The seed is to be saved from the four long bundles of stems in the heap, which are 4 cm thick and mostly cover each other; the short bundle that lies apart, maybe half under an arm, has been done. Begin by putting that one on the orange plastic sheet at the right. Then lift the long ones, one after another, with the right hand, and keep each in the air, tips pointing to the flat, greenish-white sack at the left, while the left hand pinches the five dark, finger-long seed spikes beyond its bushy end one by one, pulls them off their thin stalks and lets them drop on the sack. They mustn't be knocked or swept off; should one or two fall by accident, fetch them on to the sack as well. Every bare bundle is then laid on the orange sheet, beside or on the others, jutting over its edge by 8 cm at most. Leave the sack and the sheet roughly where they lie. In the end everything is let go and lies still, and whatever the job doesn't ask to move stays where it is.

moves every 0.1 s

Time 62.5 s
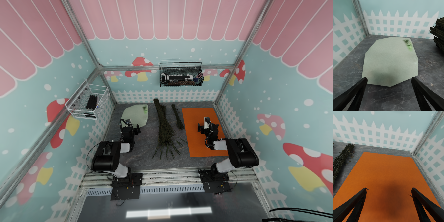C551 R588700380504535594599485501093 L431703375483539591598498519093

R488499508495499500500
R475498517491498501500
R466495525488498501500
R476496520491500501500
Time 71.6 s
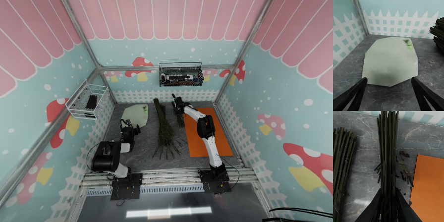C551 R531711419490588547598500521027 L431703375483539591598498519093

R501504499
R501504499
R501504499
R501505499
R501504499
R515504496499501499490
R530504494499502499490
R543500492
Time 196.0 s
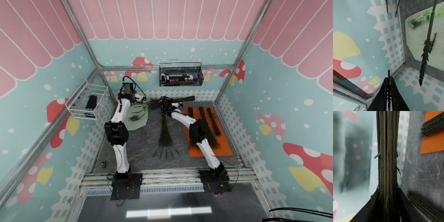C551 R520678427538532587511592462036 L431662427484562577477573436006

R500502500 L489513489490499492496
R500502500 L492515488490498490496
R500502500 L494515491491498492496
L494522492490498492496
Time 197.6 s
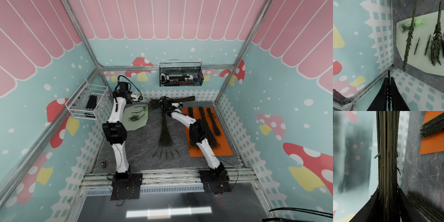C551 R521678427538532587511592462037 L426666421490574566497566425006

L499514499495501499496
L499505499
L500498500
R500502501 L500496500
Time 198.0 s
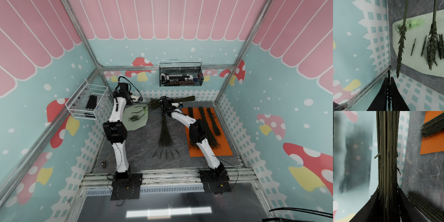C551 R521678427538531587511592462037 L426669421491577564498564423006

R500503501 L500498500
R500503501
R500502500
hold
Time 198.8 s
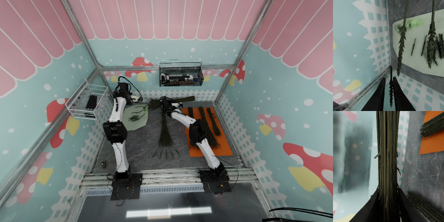C551 R521678427538532587511592462037 L426669421491577564497564423027

L509506498502500501523
L518513495504501502500
L531511496504501502500
L543496502507500502500
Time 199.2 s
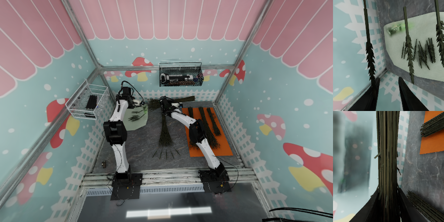C551 R521678427538532587512592462037 L430678418491579560495560420039

L537481508510499501500
L528482505508498500494
L518486501505496500494
L508488500504495500487
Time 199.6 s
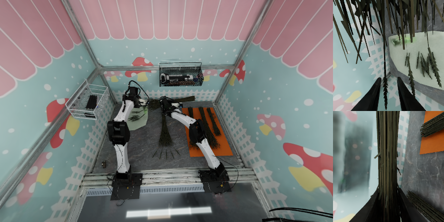C551 R521678427538532587512592462037 L440677420492576564493564423031

L504488500504496500490
L504489500504497500471
L504488500504497500476
L503489499503497500493
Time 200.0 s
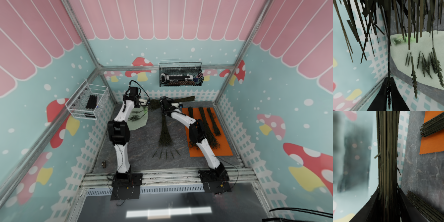C551 R521679427538532587512591461037 L440677420490576565493564424006

L503490498503498499500
L503490498502498499500
L503491498
L489490496
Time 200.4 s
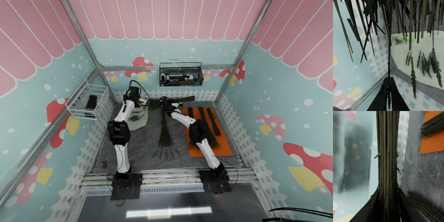C551 R520679427538532587511592462037 L440676420488575565495565424006

L475489493
L464489490
R502501499 L458491489500501498496
R507502500498501497490 L462493492
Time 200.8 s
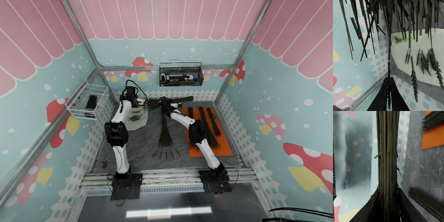C551 R517678427535531588509593464037 L436673418493575566496566425006

R512502502498502496490 L465500491496497496496
R512502502498502496490 L469508489491495492496
R501497500 L485517488487497488496
R491494497 L494523489486498485496
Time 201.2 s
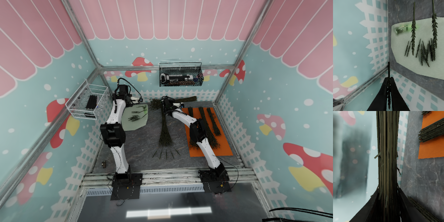C551 R525680428541532585512591460037 L427668415493576564505565424006

R486494496502497502490 L497534490484499485496
R488494497502497503490 L497539491485499488496
R493494499502498503490 L496537492486499490496
R498494502502499503490 L497532492488499490496
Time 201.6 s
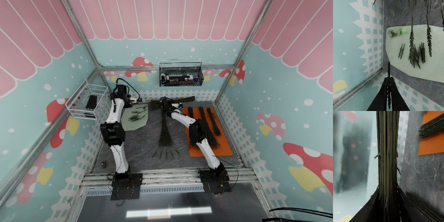C551 R521680427539532586513591460037 L427672413499582557512557419006

R501495503 L496529494488499490496
R501495502 L494529494488499489496
R500496501 L494530494488499489496
R499496500 L495529494489499491496
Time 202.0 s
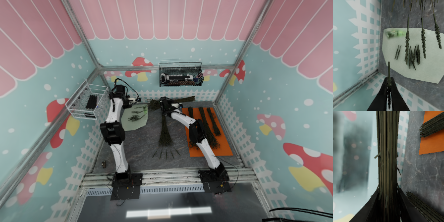C551 R521680427538531587512591461037 L426674412503584553518552417006

R499496500 L497526495491500493496
R500496500 L498523498493501495496
R500497500 L498521499494501496496
L497521499494501497496
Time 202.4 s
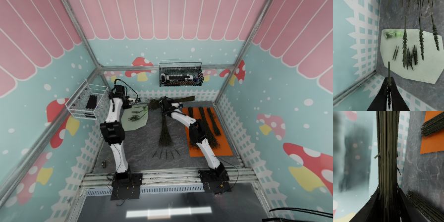C551 R520678427537531587512592462037 L426675411506586551520549415006

L497521499494501497496
L497519499494501497496
R501502500 L497512500496501498496
L499504500
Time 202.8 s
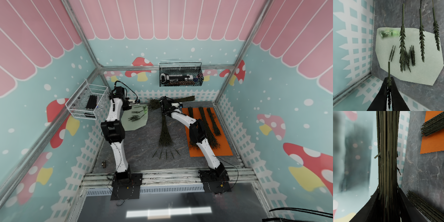C551 R520678427537531587512592462037 L425681411508588546522543413006

L501498500
L501497500
L501497500
L501497500
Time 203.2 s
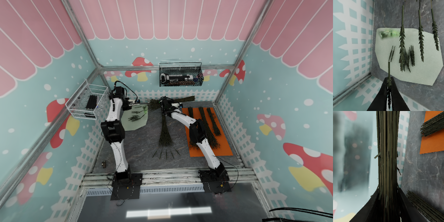C551 R520679427537532587512592462037 L425681410509589546521543412006

L500497500
L500497500
L500497500
L500498500
L500498500
L500498500
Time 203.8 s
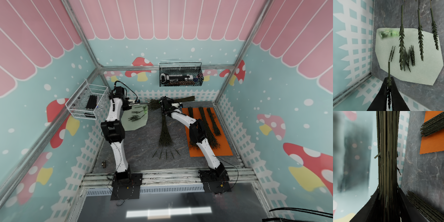C551 R521679427537532587512592462037 L425681411509588546521543412006

L501498500501500501535
L501498500501500501535
L512508497501499500523
L522517493
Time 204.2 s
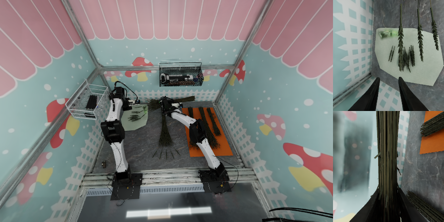C551 R521679427537532587512592462037 L425682410509588546521543412039

L522517493
L530503504503498500500
L533491515505497500500
L527490513505496500500
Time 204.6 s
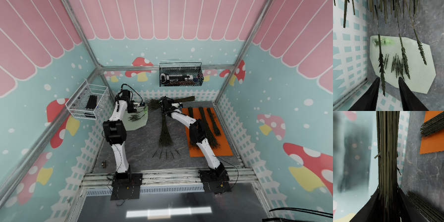C551 R521679427537532587512592462037 L436686408511589544519542411039

L523491512503496501494
L517496509501495501494
L508499507500495501487
L504507504498496501490
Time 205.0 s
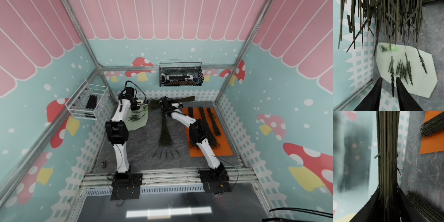C551 R521679427537532587512592462037 L442681411511586549520547414027

L500514501496496501471
L499515501496496501476
L499514502497497501493
L499513503498497501495
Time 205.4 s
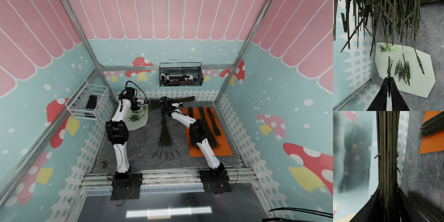C551 R521679427537532587511592462037 L443681411510587548521546413006

L499512503498498501495
L498510502498498501495
R498498500 L484506498
R498497501 L469503493
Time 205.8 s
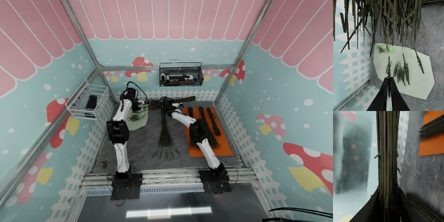C551 R522680427538532587513591460037 L444684411511588547522544413006

R497497501 L460502488
R498497501 L450503484500498501495
R499496502502501502490 L453499486501497503495
R504496505502502503490 L458503484502493500495
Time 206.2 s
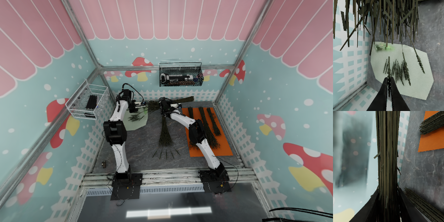C551 R518680425535533588515590460037 L439686408517588545522541412006

R510495507502504502490 L462508485502490499495
R507497505 L474508484503491495495
R498506498 L493495490507494493495
R493512494497498495490 L502484495510496492495
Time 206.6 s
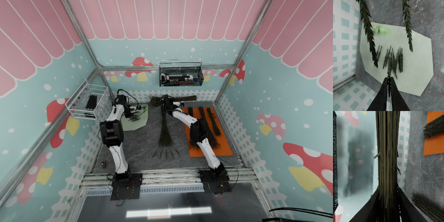C551 R523675429538530587507593464037 L427697402511590542533536413006

R492513494497498495490 L505479497511497492495
R495513495497499496490 L506480498510497491495
R500511497497500496490 L504484497508498491495
R503510500497500496490 L503486496507498491496
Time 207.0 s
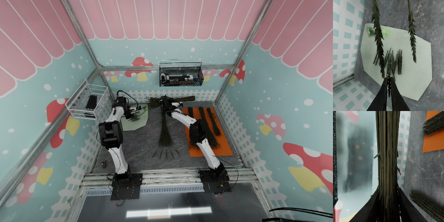C551 R520676427537531588509593464037 L428698402513588546539538416006

R504509500497501497490 L503486495507498492496
R504508501498500497490 L504484495507499493495
R502507500 L504480497507500494496
R501506501 L504477499507501495496
